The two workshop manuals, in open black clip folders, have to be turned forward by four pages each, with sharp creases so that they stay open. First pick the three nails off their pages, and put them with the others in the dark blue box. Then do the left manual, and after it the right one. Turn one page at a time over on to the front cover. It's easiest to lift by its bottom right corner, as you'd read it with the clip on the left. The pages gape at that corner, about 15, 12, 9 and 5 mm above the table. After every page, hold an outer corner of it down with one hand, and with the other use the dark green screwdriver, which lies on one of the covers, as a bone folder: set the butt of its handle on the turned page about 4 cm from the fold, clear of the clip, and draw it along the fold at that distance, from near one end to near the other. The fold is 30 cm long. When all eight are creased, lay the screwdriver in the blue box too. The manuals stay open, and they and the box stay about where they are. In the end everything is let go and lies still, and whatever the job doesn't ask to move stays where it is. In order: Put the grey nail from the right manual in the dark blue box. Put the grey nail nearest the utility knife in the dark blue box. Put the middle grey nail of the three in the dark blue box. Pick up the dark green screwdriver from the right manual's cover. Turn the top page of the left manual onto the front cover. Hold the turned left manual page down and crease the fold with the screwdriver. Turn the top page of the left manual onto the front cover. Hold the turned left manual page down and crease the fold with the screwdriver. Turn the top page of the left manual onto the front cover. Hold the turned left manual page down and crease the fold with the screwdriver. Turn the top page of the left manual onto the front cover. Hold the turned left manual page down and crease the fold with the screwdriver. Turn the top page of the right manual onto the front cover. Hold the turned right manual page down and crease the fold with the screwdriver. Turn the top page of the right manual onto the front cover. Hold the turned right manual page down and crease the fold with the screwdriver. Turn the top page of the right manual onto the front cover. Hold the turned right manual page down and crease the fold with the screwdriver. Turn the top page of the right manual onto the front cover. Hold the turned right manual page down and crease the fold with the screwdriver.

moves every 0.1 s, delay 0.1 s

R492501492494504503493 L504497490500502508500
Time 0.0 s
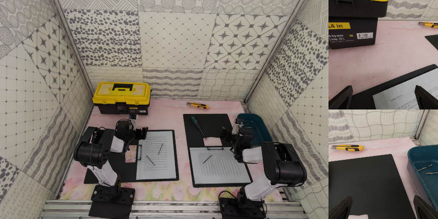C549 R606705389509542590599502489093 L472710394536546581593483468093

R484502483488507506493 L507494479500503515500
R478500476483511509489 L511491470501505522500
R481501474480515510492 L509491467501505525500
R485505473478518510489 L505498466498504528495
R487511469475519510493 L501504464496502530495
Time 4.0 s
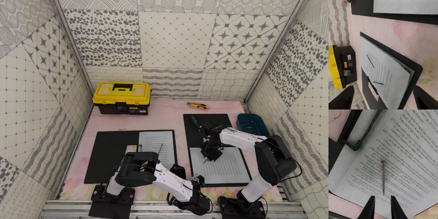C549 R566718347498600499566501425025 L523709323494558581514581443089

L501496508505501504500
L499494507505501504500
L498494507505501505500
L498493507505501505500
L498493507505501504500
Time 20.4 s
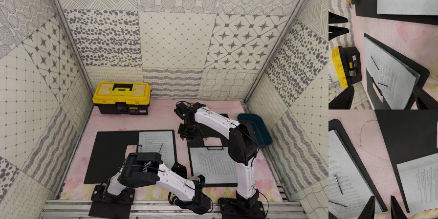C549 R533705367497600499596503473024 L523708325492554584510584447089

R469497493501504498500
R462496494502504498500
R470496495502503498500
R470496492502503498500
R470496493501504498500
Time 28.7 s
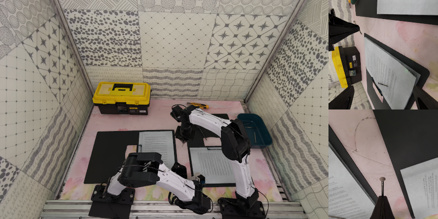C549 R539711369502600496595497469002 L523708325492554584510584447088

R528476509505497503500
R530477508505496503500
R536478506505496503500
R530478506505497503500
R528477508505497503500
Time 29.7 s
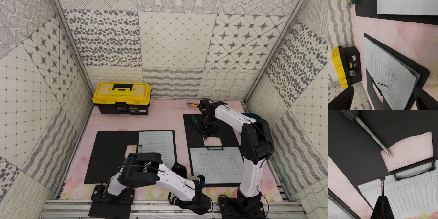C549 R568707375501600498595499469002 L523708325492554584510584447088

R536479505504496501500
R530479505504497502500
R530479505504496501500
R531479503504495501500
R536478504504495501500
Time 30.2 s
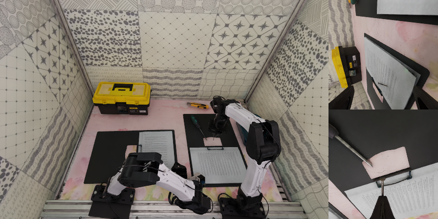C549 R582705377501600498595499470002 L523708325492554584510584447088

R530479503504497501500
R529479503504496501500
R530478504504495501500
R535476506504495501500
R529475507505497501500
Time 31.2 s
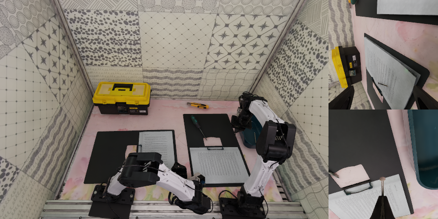C549 R614699381501600501596499471002 L523708325492554584510584447088

R527486506501495501500
R534484509502496501500
R528485508502497501500
R528485506502497501500
R528485506502496501500
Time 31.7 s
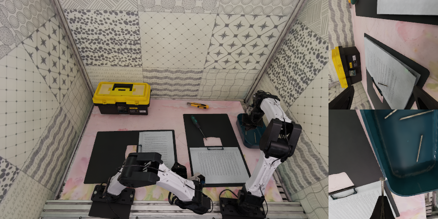C549 R628698383502600501596499472002 L523708325492554584510584447088

R533484509502495501500
R528486506502497502500
R527489506502496502500
R527491505501496502500
R528492508502496501500
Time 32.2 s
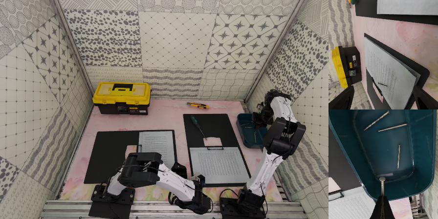C549 R644697386502600502596498474002 L523708325492554584510584447088

R524505507502497501500
R516518504502497502500
R506529505502497502500
R500535506502497502500
R498533509503498501500
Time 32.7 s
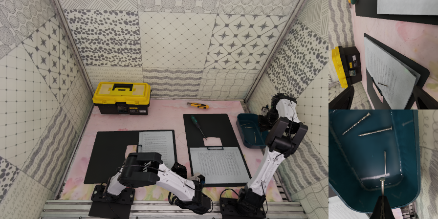C549 R650707384501600498597499475002 L523708325492554584510584447088

R498519512505498500500
R499513513506499500500
R498510512506499500500
R497511510505499500500
R496510509504499501500
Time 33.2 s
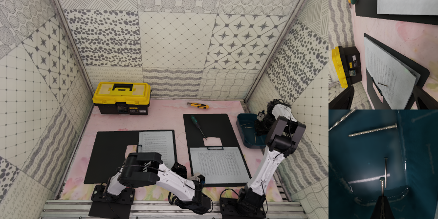C549 R651716385501600499597499475002 L523708325492554584510584447088

R497508509504499501500
R497506509504499501500
R496505508503499501500
R495505507503499501500
R495505507503499502500
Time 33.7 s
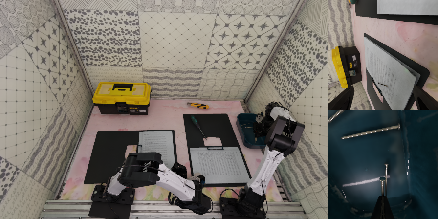C549 R651721386502600500597498476002 L523708325492554584510584447088

R495503506503499502500
R495500507503499502500
R495497507503499502500
R495496506503500502500
R495497506502500502500
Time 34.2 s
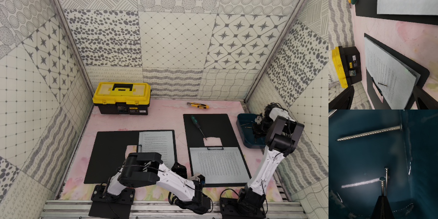C549 R651722386502600501597498476002 L523708325492554584510584447088

R494496505502500502500
R495496505
R495496505
R497496504
R499496503
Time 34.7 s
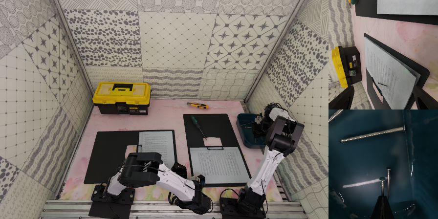C549 R650722386500600502597500476002 L523708325492554584510584447088

R500496502
R501497502
R501497502
R501497502
R500498501
hold
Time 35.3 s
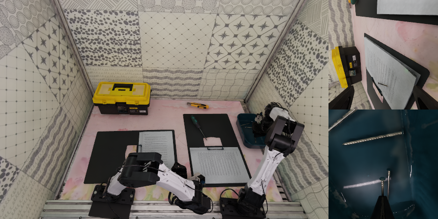C549 R651722387501600503597500476002 L523708325492554584510584447088

hold
hold
R500500499500499500523
R500500499500499500523
R500500499500499500515
hold
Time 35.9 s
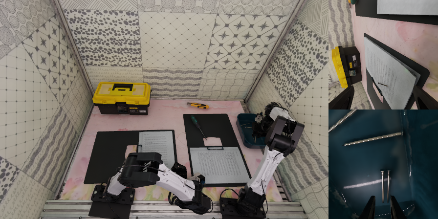C549 R651722387501600503597500475024 L523708325492554584510584447088

hold
hold
R499477499
R499453499
R500431500
R500419501
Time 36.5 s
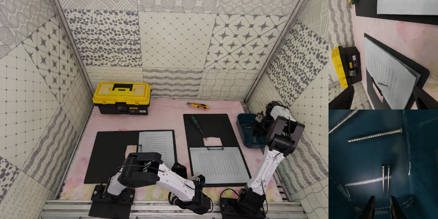C549 R651714388500600503597500475024 L523708325492554584510584447088

R485430492500498500500
R470446483498496501500
R456471477496493502500
R452487479496492501500
R454498480497493501500
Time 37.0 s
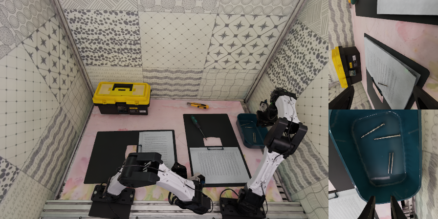C549 R641695386500600503598500482024 L523708325492554584510584447088

R470499488499496500500
R474498493502497499500
R472497495504496498500
R464498492503495498500
R471496496503496498500
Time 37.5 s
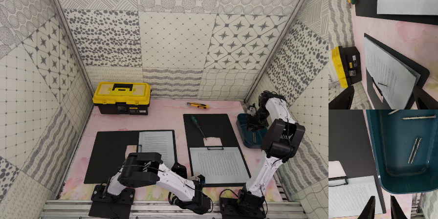C549 R624696379498600499600502494024 L523708325492554584510584447088

R472496497504497498500
R471499495504497498500
R465501491503496498500
R473498495503497498500
R473497497503497498500
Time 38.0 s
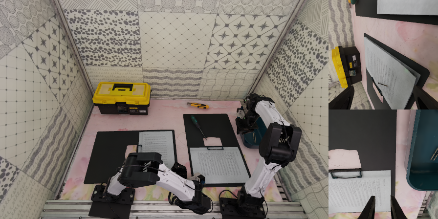C549 R610697375499600499600501502024 L523708325492554584510584447088

R472499495503498499500
R465501491502496499500
R472499493502497499500
R472498495503497499500
R470499494503498499500
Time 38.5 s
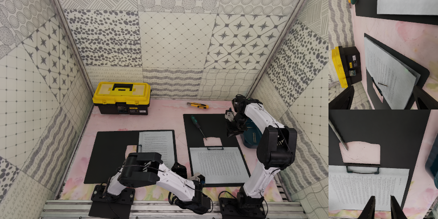C549 R598698372499600499599502510024 L523708325492554584510584447088

R464501491503497499500
R472500494503497499500
R473500494503498499500
R471500494503498499500
R464501491502497499500
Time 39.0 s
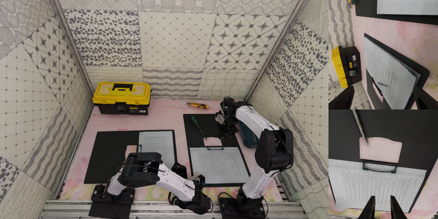C549 R585700368498600499598502517024 L523708325492554584510584447088

R471500494502497499500
R473500494502498499500
R472501494503498499500
R465502491502497499500
R472501493502498499500
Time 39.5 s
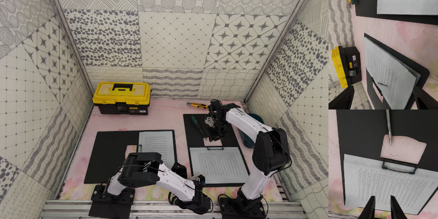C549 R569700364498600499596502527024 L523708325492554584510584447088

R473502495502499499500
R471503495502498499500
R464504494502497499500
R470504497502497498500
R470505499502498498500
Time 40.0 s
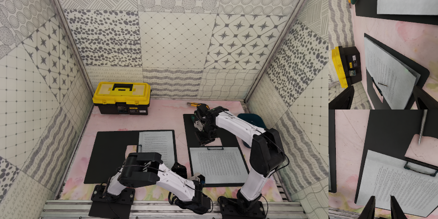C549 R556701358498600498593502536024 L523708325492554584510584447088

R468503501502498499500
R462503499503497499500
R469503500502498499500
R469503499502498499500
R467503499502498499500
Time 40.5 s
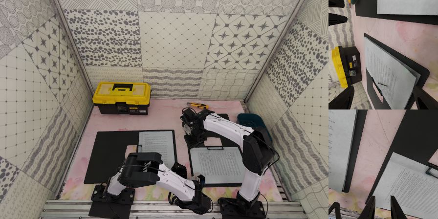C549 R543703355499600498591502542024 L523708325492554584510584447088

R461504497502496499500
R469504497502497499500
R470505497502497499500
R468504497502497498500
R461504496502496499500
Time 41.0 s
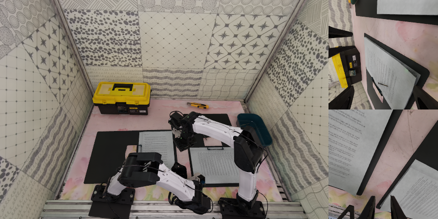C549 R529704352498600499587502549024 L523708325492554584510584447088

R469504496501497498500
R472505494501497498500
R470505495501497497500
R463506494501496498500
R471506495501497498500
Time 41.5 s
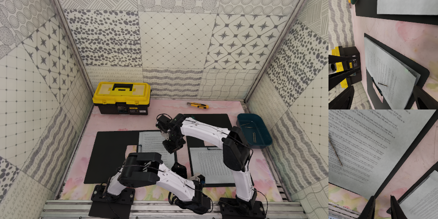C549 R513705349497600499583503556024 L523708325492554584510584447088

R473507493500497497500
R471505494500497497500
R462506493501495498500
R472507493501496497500
R477512490500496496500
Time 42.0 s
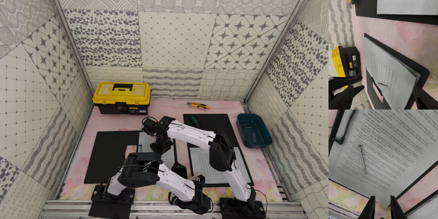C549 R498706345496600499577504563024 L523708325492554584510584447088

R481514494500497496500
R478515496500497497500
R485514497500498497500
R493517497500499497500
R499518499501501497500
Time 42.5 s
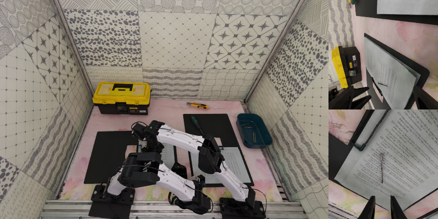C549 R491710342498600498574503567024 L523708325492554584510584447088

R500519502
R500521502
R499520503
R498519503
R499520502
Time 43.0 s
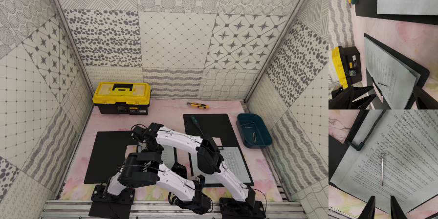C549 R491714342498600498574503567024 L523708325492554584510584447088

R499520502
R499518502
R498515503
R499513503
R500512502
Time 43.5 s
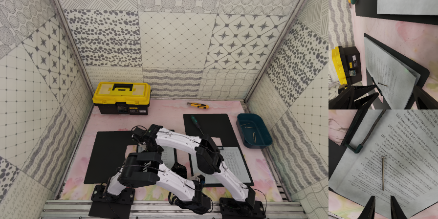C549 R491716342498600498574503567024 L523708325492554584510584447088

R500511502
R501511502
R501510502
R501507502
R501502502
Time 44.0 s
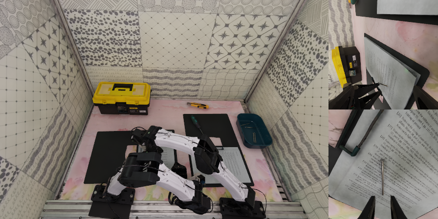C549 R491719342500600499575501566024 L523708325492554584510584447088

hold
hold
hold
hold
R496503503499500500495
R493507506499499500495
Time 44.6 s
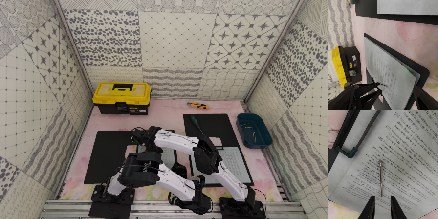C549 R491720343500600499575500566023 L523708325492554584510584447088

R490509508
R493506507
R496503506
R497500505
R497501505
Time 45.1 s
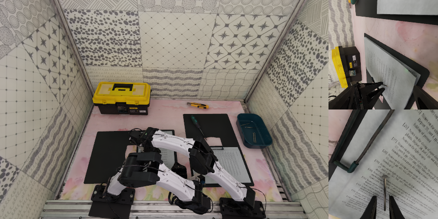C549 R488724344500600499575500566020 L523708325492554584510584447088

R498504504
R498506504
R498505503
R499505503
R499505503
R499505503500499501495
R499505503500499501495
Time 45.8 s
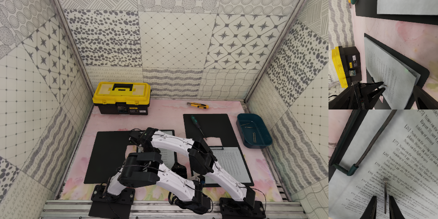C549 R487725344500600499575501566018 L523708325492554584510584447088

R500505503500499500495
R500505503500499500495
R500505503500499500495
R500505502500499500495
R501505502499499500495
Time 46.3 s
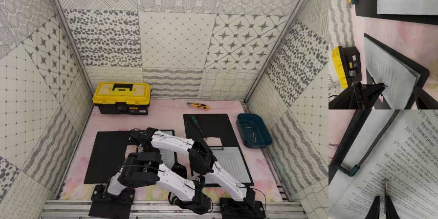C549 R487725344500600499575501566008 L523708325492554584510584447088

R501505502499500500495
R501505501
R501505501
R501504501
R501505501
R501504501
R501504501
R501504501
R501504501
R501504501
R501504501
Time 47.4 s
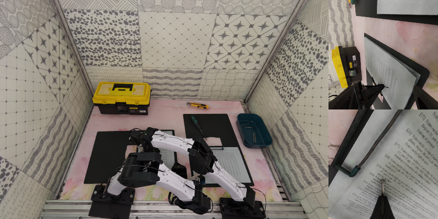C549 R487725345499600499574501567002 L523708325492554584510584447088

R501504501
R501504501
R502485501
R502466501
R512455504500502499500
R524446506500504500500
R539453506500506499500
R545453508501507501500
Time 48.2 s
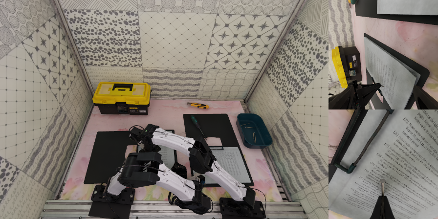C549 R492721347504600496577499564002 L523708325492554584510584447088

R543454511503508504500
R537457514505508507500
R535463515506508507500
R535467515506508507500
R522469512506505507500
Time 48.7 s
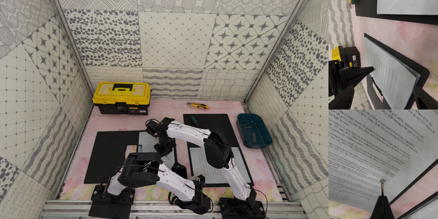C549 R512715351505600495584498554002 L523708325492554584510584447088

R523469512506505506500
R526469512506505506500
R535469512505506505500
R528469511505505505500
R527469512506505505500
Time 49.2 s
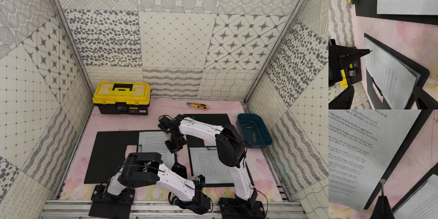C549 R526713355504600495589499546002 L523708325492554584510584447088

R529471511505505505500
R536472510505506504500
R528472510505505504500
R528471510505505504500
R530472509505504504500
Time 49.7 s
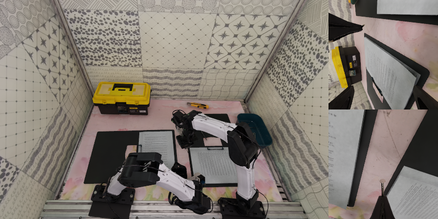C549 R538710360502600496593499537002 L523708325492554584510584447088

R538473509505505503500
R530474508505504503500
R529473509505504503500
R531474508505504503500
R538475508505505502500
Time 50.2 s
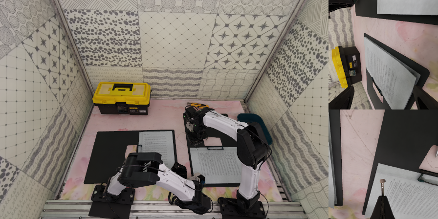C549 R551708364501600497595500530002 L523708325492554584510584447088

R531475507505504502500
R529475507505504502500
R531475507505504502500
R538475507504505502500
R531476506504504502500
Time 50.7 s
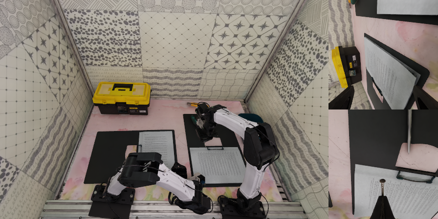C549 R566706368501600498598500520002 L523708325492554584510584447088

R530476504504504501500
R531476503504503501500
R537475504504504501500
R531475503504504501500
R530475503504504501500
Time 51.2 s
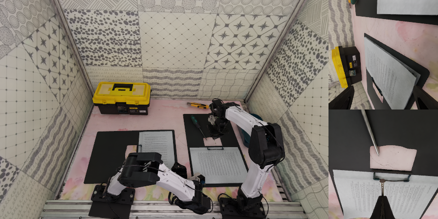C549 R582705372501600498600500510002 L523708325492554584510584447088

R530474505504503501500
R536472508505505501500
R529472508505504501500
R528474509505503501500
R529476508504503501500
